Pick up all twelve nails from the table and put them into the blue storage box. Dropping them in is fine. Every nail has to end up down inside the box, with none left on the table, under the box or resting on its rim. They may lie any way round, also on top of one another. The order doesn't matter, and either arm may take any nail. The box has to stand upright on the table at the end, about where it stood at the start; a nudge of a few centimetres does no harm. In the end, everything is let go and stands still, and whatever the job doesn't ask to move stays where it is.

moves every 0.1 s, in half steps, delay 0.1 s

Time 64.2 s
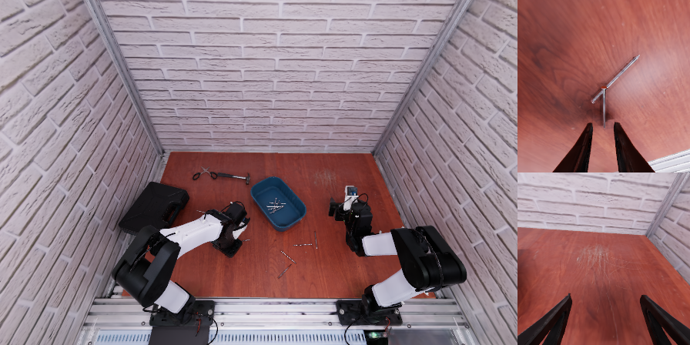C551 R594700376509535593599490494089 L477719328502600502582500443028

L513516515494500504500
L511516513494500504500
L509516511
L509516511496500504500
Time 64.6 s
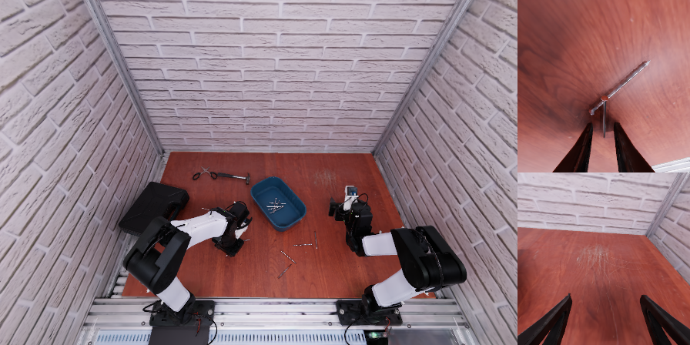C551 R594700376509535593599490494089 L477721329500600499582500443028

L507516509
L507520509
L507518509498500502477
L508518507498500502477
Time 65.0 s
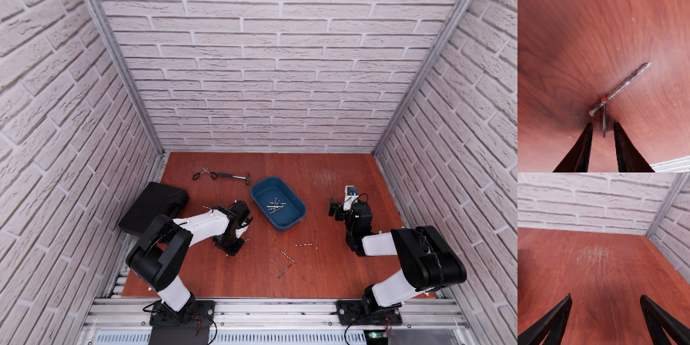C551 R594700376509535593599490494089 L478721329499600497582499443015

L506516506498500502491
L504516502
L504508502
L504502502
